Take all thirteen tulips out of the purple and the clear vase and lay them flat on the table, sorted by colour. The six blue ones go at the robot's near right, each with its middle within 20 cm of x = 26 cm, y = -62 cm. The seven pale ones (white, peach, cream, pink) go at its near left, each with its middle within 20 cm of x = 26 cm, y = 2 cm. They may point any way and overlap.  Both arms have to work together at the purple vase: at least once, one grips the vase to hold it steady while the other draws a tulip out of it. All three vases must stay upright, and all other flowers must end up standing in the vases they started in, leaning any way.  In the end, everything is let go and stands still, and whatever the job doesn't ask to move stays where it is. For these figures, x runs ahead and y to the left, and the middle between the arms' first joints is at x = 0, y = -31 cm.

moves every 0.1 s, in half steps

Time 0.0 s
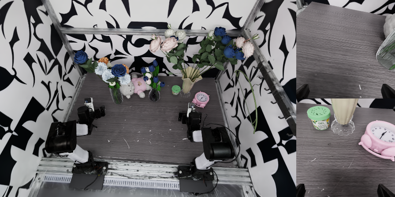C555 R570729387507548587600492496094 L414727395501544590599486505093

R482484504506500500500 L505484495502508501500
R463466507513500497500 L511468490504518501500
R427428512525502498500 L529424477510538501500
R405390516537506500500 L540388465515556500500
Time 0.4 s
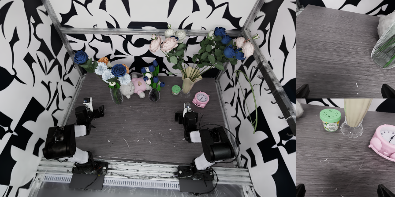C555 R561726386504545589600490501094 L415722392508541591599485497093

R395358520548512506491 L556366453518570501486
R401346522553520512491 L566362445520578501486
R409348515551526520464 L576372431518580503460
R416350507547528527469 L577380419516578500465
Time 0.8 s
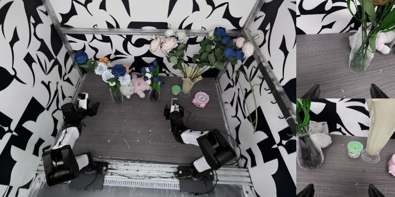C555 R539706388501524597600494500062 L420698386535529589594490466055

R416348498545530535480 L575382410517574498478
R415348492543530540495 L571378405519570497500
R436376491535528538500 L561402417518558496500
R457408491526526534500 L552422429514548495500
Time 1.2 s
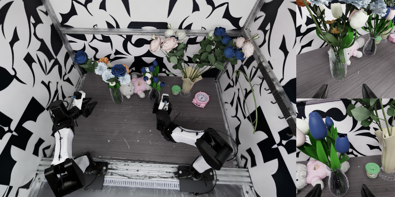C555 R522686387504506600599509496050 L426681376557520580582496443042

R491450496515522523500 L537458452507534496500
R508472500509518515500 L525478469503522497500
R512484501504512509500 L518484480503514497500
R506486502504508507500 L512484487502510499500
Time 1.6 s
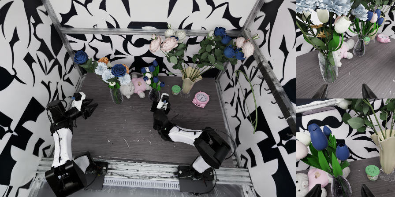C555 R521681386511501599598516489050 L430678371566518573575495434042

R504486501502506507500 L509482490504508499500
R501486502503506505500 L506482491504506499500
R499488502503504505500 L506484493506504500500
R498494499 L503488497
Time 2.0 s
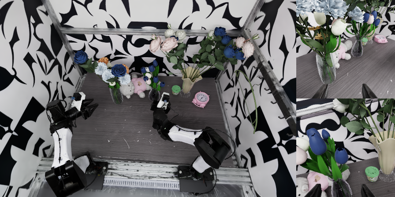C555 R522679386514500599597519486050 L431676370568517572573495432042

L502492499
L500496500
hold
hold
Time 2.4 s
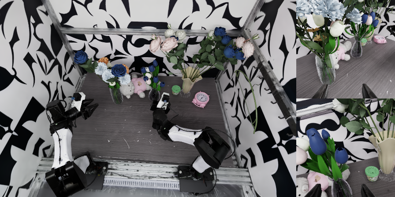C555 R522679386514500599597519486050 L431676370568516571573496431042

hold
hold
hold
hold
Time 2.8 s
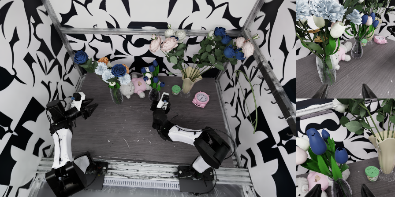C555 R522679386514500599597519486050 L431675370568516571573497431042

hold
hold
R500502515
R501502529
R502502556
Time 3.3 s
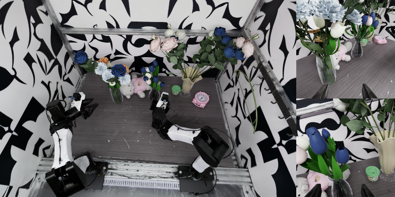C555 R521680388514501599597519486050 L431675370568516572573497431042

R507500576
R507500584
R505500582
R502500573502494501500
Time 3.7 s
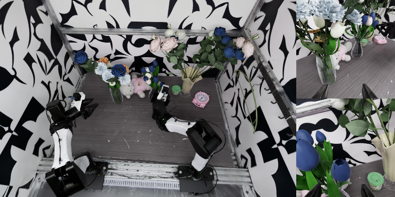C555 R523681400517501599597519484050 L431675370568516572573497431042

R504498565500492500500
R503498550500494500500
R502498540
R500504525499496498495
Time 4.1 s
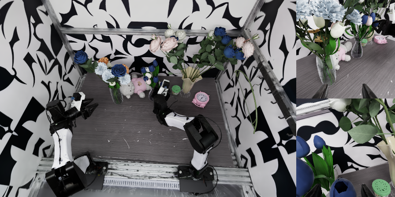C555 R523680409515499599597520485049 L431675370568516572573497431042

R498508514497496497495
R502510507497496497494
R505506505497498497494
R505506505499498498494
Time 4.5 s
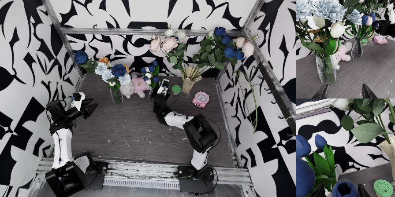C555 R523680410514500599597520486041 L431675370568516572573497431042

R505506505499498498494
R505506503499500498494
R501506502498500499494
R500504500498500499494
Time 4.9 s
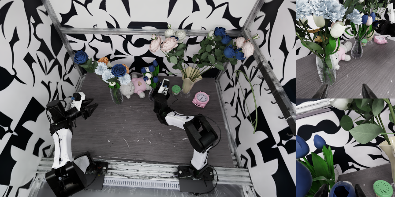C555 R523680411514500599597520486031 L431675370568516572573497431042

R500504500498500499494
R500504500498500499494
R500502500500500500494
R500500500500500500494
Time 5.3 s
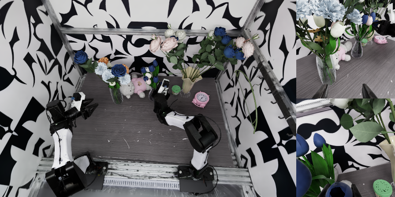C555 R523681411514501599597519486023 L431675370568516572573497432042

R500500500500500500494
R500500500500500500494
R500500500500500500495
R500500500500500500495
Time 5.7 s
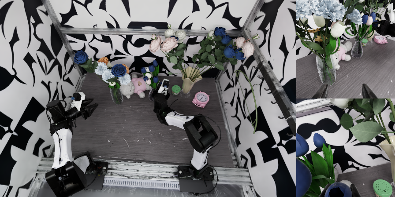C555 R523681411514501599597519486021 L431675370568516572573497432042

R503482497500500500507
R504466493
R508428484
R515390475
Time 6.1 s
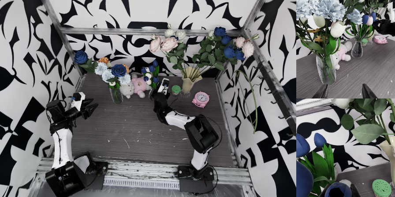C555 R523680411513502599597518486021 L431675370568516572573497432042

R519354468
R519338466
R520348464
R520366464
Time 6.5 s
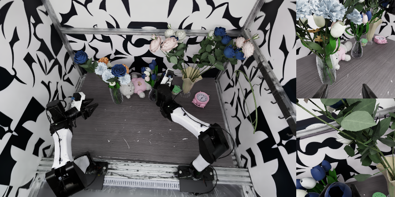C555 R526654407513499599597521487021 L431675370568516572573497432042

R525384453
R529394444
R532418442
R529436446
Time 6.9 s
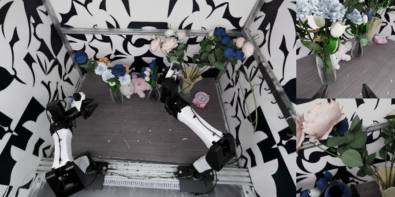C555 R530638401513500599597520487021 L431675370568516572573497432042

R518466461
R509484475
R505488483
R504484485
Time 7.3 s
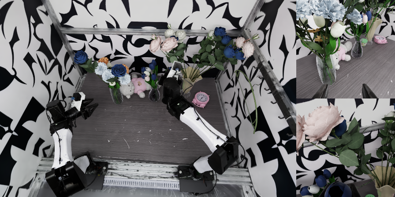C555 R531638399513502599598518487021 L431675370568516572573497432042

R506480485
R508478486505502503500
R507476487505502503500
R507478487505502503500
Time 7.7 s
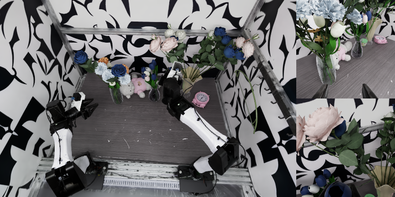C555 R531636398513502599597518487021 L431675370568516572573497432042

R504484493
R503492497
hold
hold
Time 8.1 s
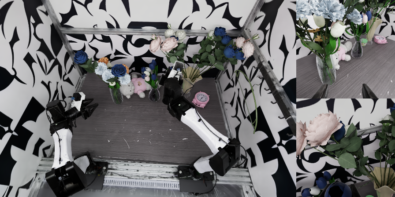C555 R532635397514501599597519486021 L431675370568516572573497432042

hold
R500508500494498492490
R503516497488496484490
R508536494471492468490
R513554489459486452490
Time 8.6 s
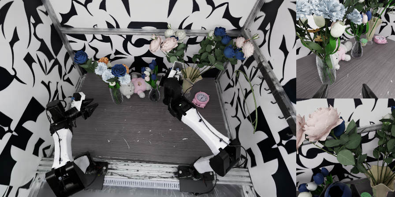C555 R532637396513506599598512487021 L431675370568516572573497432042

R515578490446482446490
R519602491436478444490
R516626494427476448490
R516644494420476452490
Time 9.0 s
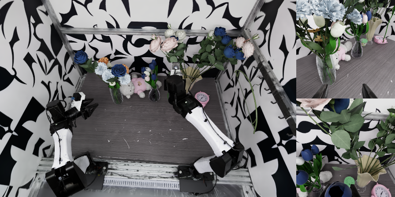C555 R535644395509525596599490493021 L431675370568516572573497432042

R514664495414476459490
R514680493408476463490
R516686486405478469490
R518680480405480475490
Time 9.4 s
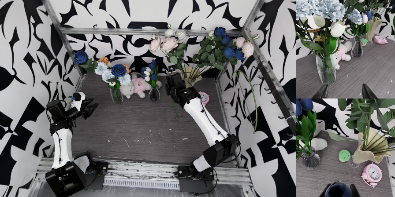C555 R538667397509562578595472511021 L431675370568516572573497432042

R520678470405480483490
R524678463402482487490
R524676455403484491490
R521670450405484493490
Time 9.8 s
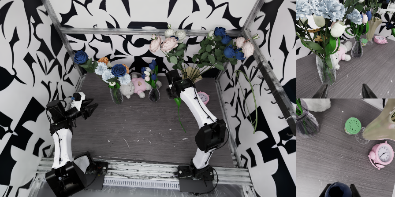C555 R542692396511588546593474528021 L431675370568516572573497432042

R520666441403484497490
R521664435402486501490
R521658429404490504490
R521652421405492506490
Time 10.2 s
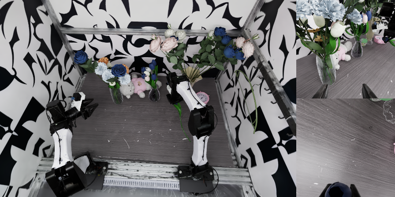C555 R546716392510599507591488539021 L431675370568516572573497432042

R516640424424494507490
R510630432440496507490
R505608443459496506490
R503598455472498505490
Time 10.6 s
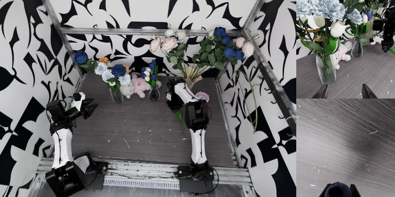C555 R547731387509599486591498542021 L431675370568516572573497432042

R503580464478498505490
R504564468481498503490
R506548470483500502518
R507538467481500501518
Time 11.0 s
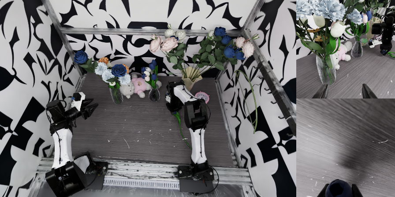C555 R546738387508599486590499543031 L431675370568516572573497432042

R508534463479500501512
R508530461477500500500
R509530459477500500500
R509530459477500500500
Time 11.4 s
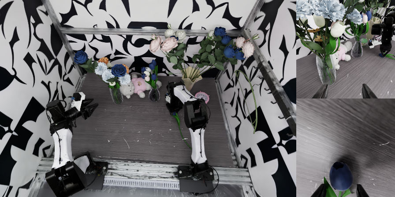C555 R546740387507599485590500543037 L431675370568516572573497432042

R508526461479500501500
R506516469484500500500
R503504480490500499500
R500498492
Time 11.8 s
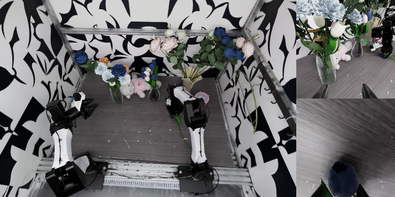C555 R547743383507597477590503543037 L431675370568516572573497432042

R501498496
hold
hold
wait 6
R498482506
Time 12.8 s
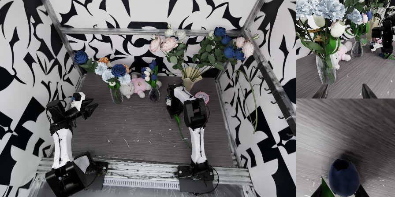C555 R548743382507597476590504543037 L431675370568516572573497432042

R498464508
R491432512510498501500
R486408515518496501500
R473392518539494500500
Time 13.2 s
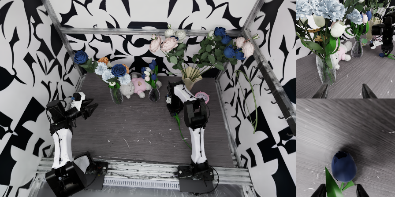C555 R547737384507597478590503543037 L431675370568516572573497432042

R457370528564492502500
R446364533581494505500
R444374541589498509500
R447386552592506514500
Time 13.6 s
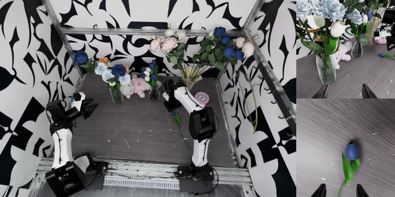C555 R539718384504599511587491548037 L431675370568516572573497432042

R447390560595510517500
R441382565597512524500
R435368568600512528500
R432356571601512533500
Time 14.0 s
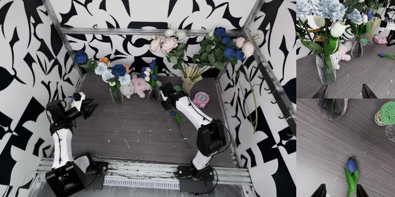C555 R532708386499591542588481543037 L431675370568516572573497432042

R432350571602512537500
R429342566601512541500
R428332562600512545500
R428320555598514551500
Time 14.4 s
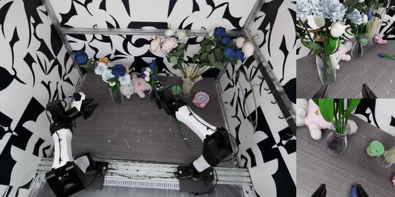C555 R522694392489567573591476535037 L431675370568516572573497432042

R433314549597516557500
R449328536585516553500
R466344526572514550500
R485370517553512541500
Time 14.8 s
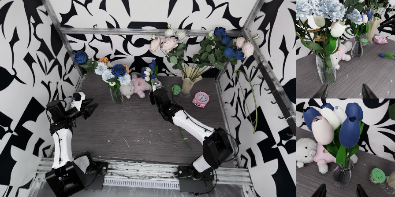C555 R512678397482535592595482525037 L431675370568516572573497432042

R497398510539510533500
R501424502528508526500
R502438499524506521500
R503444497520506520500
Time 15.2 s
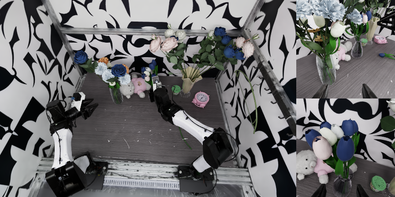C555 R511673399482528594596485522037 L431675370568516572573497432042

R502446494518504517500
R501448496516504517500
R503454497515502514500
R502468499510502509500
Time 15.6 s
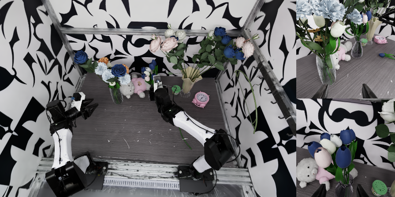C555 R512667398483520596598490520037 L431675370568516572573497432042

R500486500505500505500
hold
R498506501
R498508499
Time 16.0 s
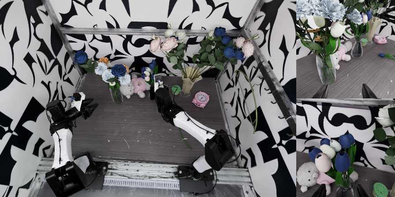C555 R512666398483518597598492519037 L431675370568516572573497432042

R498506499
R498506499
R498506499
R498504499
R498504499
R498504499
R498504499
R497508510
R496510522
R493516544
R486520562
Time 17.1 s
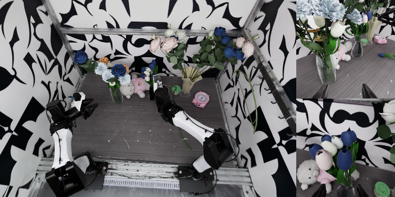C555 R511668399482520596597491521037 L431675370568516572573497432042

R487510573
R488494569506500502500
R489482563508500502500
R490478561510500503500
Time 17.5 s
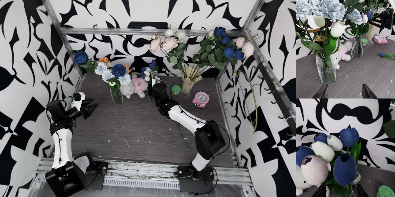C555 R509673409482523596598491520037 L431675370568516572573497432042

R491482551510500503500
R493488544508500500500
R496488530506500500495
R498482522506500500495
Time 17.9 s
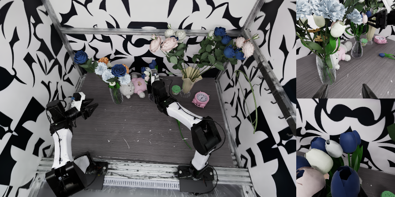C555 R508674414482522596598491520034 L431675370568516572573497432042

R500480516506500502494
R500480515506500500494
R500484515506500500494
R502484515506500500494
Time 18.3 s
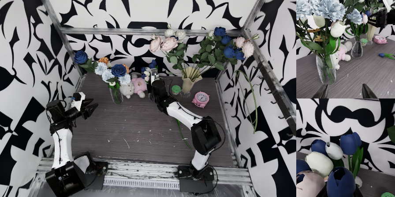C555 R508673415482521596597491520026 L431675370568516572573497432042

R501486513506502502494
R500492508504500501494
R501494504502500501495
R501494502502500501495
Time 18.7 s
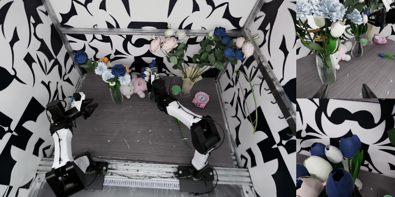C555 R508672416481520596597491521024 L431675370568516572573497432042

R502476501502502501507
R501460498
R500424494
R501404488
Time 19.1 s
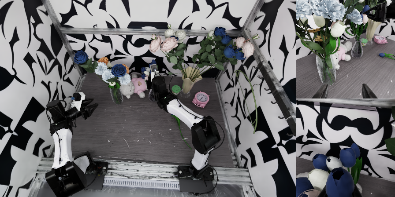C555 R507664417481518597598492520024 L431675370568516572573497432042

R501386480
R503378474
R504384468493502496500
R505394466489502493500
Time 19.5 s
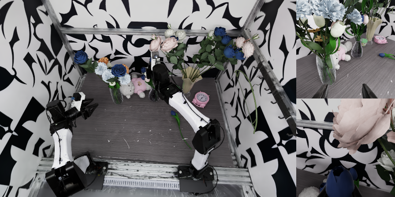C555 R507639416481512597598494520024 L431675370568516572573497432042

R500420454486502490500
R493446447482502489500
R487492449479502486500
R485518455477502484500
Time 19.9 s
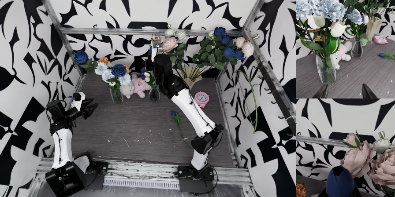C555 R506620408480509598598495520024 L431675370568516572573497432042

R491540473479502486500
R497546487480504489500
R500542494484504490500
R499534496487502493500
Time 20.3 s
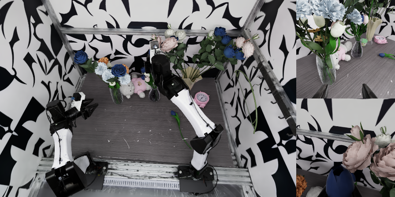C555 R505622406482515597598492520024 L431675370568516572573497432042

R500526494491502496500
R498522493493502496500
R498518493494502498500
R497516495
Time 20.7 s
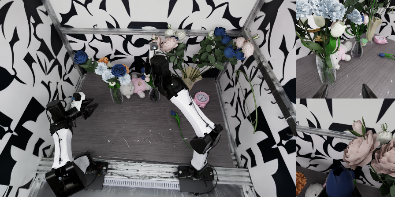C555 R505624406482517597598490520024 L431675370568516572573497432042

R501512498
R502510499
R502504499
hold
